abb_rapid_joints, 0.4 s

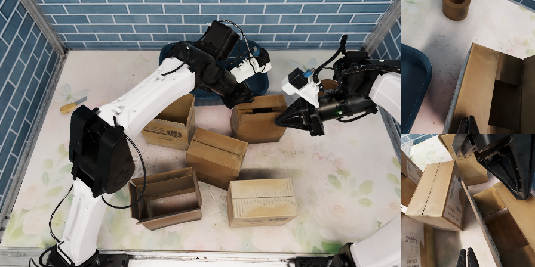R joints 0 102 82 -70 -56 -70, 328 -169 176, 0 84 -55, 94 -20 -29, 0. L joints -36 133 126 -48 30 20, 412 -101 155, 9 -69 -72, -92 -33 20, 0. Camera -2 10 715, 48 3 -88, 2 -100 -2
T_ROB_R: MoveAbsJ [0.3,102.3,81.7,-69.5,-56.2,-69.8], vmax, fine, tool0;
T_ROB_R: g_MoveTo 0.0;
T_ROB_L: MoveAbsJ [-35.7,132.9,125.5,-48.4,30.3,19.7], vmax, fine, tool0;
T_ROB_L: g_MoveTo 0.0;

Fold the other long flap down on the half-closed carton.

T_ROB_R: MoveAbsJ [1.6,102.5,81.3,-53.7,-53.2,-69.6], vmax, fine, tool0;
T_ROB_L: MoveAbsJ [-36.0,131.0,118.8,-45.2,30.1,19.2], vmax, fine, tool0;
